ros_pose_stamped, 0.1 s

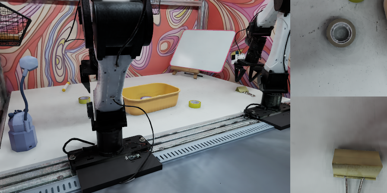R 218 -421 67, 19 6 -98, -13 -99 -8, 77. L 193 268 123, 42 -8 -90, -18 -98 0, 62. Camera -461 437 320, 85 -42 -32, -45 -89 0
right_pose: {position: {x: 0.2181, y: -0.4212, z: 0.0666}, orientation: {x: -0.993, y: 0.071, z: -0.092, w: 0.035}}
right_gripper: {position: 0.0766}
left_pose: {position: {x: 0.1927, y: 0.2684, z: 0.1227}, orientation: {x: 0.972, y: -0.090, z: 0.218, w: 0.020}}
left_gripper: {position: 0.0621}

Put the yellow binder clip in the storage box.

right_pose: {position: {x: 0.2348, y: -0.4425, z: 0.0365}, orientation: {x: -0.985, y: 0.092, z: -0.142, w: -0.008}}
right_gripper: {position: 0.0765}
left_pose: {position: {x: 0.1930, y: 0.2692, z: 0.1216}, orientation: {x: 0.971, y: -0.089, z: 0.221, w: 0.017}}
